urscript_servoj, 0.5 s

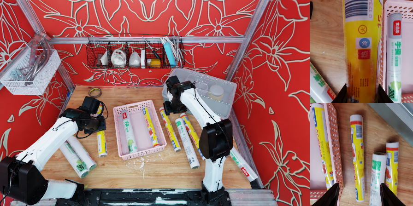R joints 23 111 106 -72 0 8, 390 -151 165, 22 8 -97, 23 -97 -3, 61. L joints -15 79 66 -56 -4 -31, 302 231 152, 37 -3 -93, 24 -96 13, 39. Camera -138 -59 874, 64 1 -77, 0 -100 -1
servoj([0.3941, 1.9332, 1.8473, -1.2527, 0.0032, 0.1352]) # right
rq_move(88) # right
servoj([-0.2704, 1.3797, 1.1523, -0.9700, -0.0721, -0.5330]) # left
rq_move(148) # left

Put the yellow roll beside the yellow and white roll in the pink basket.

servoj([0.3770, 1.9273, 1.8178, -1.2410, -0.0444, 0.0928]) # right
rq_move(85) # right
servoj([-0.2732, 1.3598, 1.1537, -0.9490, -0.0558, -0.5387]) # left
rq_move(188) # left
